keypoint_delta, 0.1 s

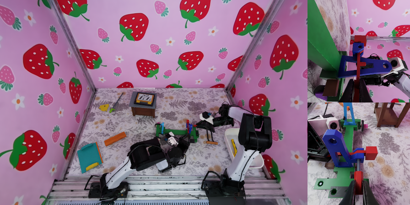R 277 792 461, -86 51 8, 9 -2 100, 13. L 206 802 396, 57 2 82, 0 -100 2, 9. Camera 885, -1 77 64, 100 1 0

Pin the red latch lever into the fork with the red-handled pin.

R496502500501498514499499487 L500500500500509500500492500
